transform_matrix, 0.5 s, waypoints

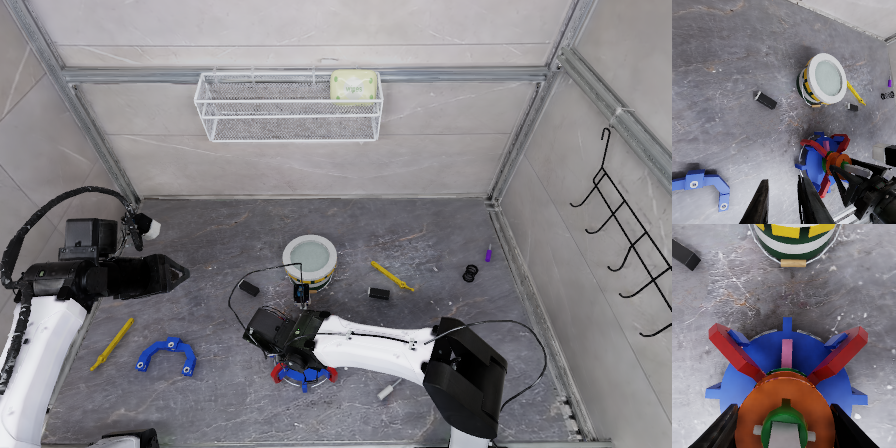R 231 10 96, 51 3 -86, 3 -100 -1, 62. L 298 251 249, 53 -42 -74, -8 -89 45, 19. Camera -120 -51 885, 65 -1 -76, -2 -100 0
right matrix: 0.858 0.027 0.513 0.231 0.016 -1.000 0.026 0.010 0.514 -0.015 -0.858 0.096; gripper: 0.062
left matrix: 0.845 -0.080 0.529 0.298 0.177 -0.891 -0.419 0.251 0.505 0.448 -0.738 0.249; gripper: 0.019

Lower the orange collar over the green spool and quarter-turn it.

right matrix: 0.860 0.047 0.508 0.230 0.043 -0.999 0.019 0.008 0.508 0.006 -0.861 0.095; gripper: 0.074
left matrix: 0.845 -0.088 0.527 0.298 0.171 -0.890 -0.423 0.251 0.506 0.448 -0.737 0.250; gripper: 0.018
